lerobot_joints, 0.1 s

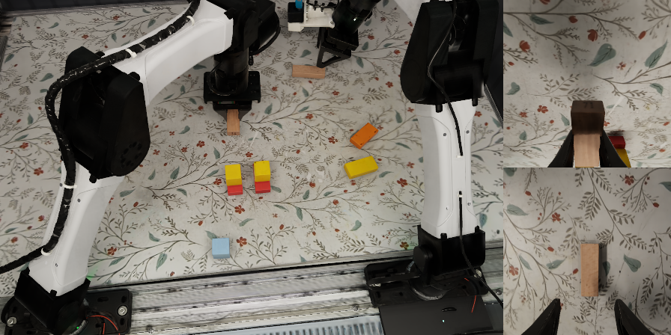R joints 5 139 127 -73 -18 -73, 483 -203 71, 4 33 -94, 98 -19 -3, 51. L joints -41 137 125 -80 0 -38, 342 2 70, -3 2 -100, -6 -100 -2, 24. Camera -114 11 708, 46 -5 -88, -10 -100 0
{"right_j1.pos": 5.5, "right_j2.pos": 138.7, "right_j3.pos": 127.2, "right_j4.pos": -73.2, "right_j5.pos": -18.2, "right_j6.pos": -72.7, "right_grip.pos": 53, "left_j1.pos": -41.3, "left_j2.pos": 136.7, "left_j3.pos": 125.4, "left_j4.pos": -80.1, "left_j5.pos": 0.1, "left_j6.pos": -38.2, "left_grip.pos": 25}

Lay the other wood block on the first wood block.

{"right_j1.pos": 5.5, "right_j2.pos": 138.7, "right_j3.pos": 127.2, "right_j4.pos": -73.2, "right_j5.pos": -18.2, "right_j6.pos": -72.7, "right_grip.pos": 52, "left_j1.pos": -43.0, "left_j2.pos": 131.2, "left_j3.pos": 121.3, "left_j4.pos": -80.0, "left_j5.pos": -0.1, "left_j6.pos": -25.4, "left_grip.pos": 18}
